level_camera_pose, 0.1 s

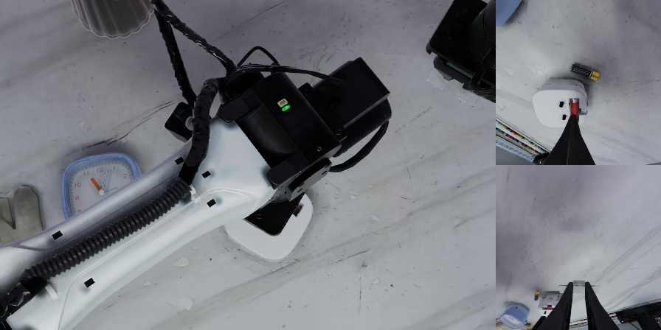R 221 642 218, -1 100 1, 85 1 -53, 15. L 23 681 105, 0 100 0, 53 0 85, 0. Camera 753, 0 98 19, 100 0 0
R555660305499600501585501447015 L506670276500600500553500585000

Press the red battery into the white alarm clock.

R555660305499600501585501447000 L505666276501600500553499585000
